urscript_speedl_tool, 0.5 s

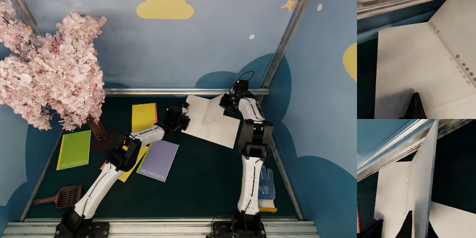R 252 794 755, -30 74 60, 84 51 -21, 13. L 53 868 718, 51 47 72, 82 0 -58, 0. Camera 885, 0 78 63, 100 -1 0

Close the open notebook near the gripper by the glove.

speedl(in_tool([-0.001, -0.009, -0.003, 0.03, -0.01, 0.01]), a=5) # right
rq_move(255) # right
speedl(in_tool([0.023, -0.001, -0.014, 0.00, 0.00, 0.00]), a=5) # left
rq_move(255) # left
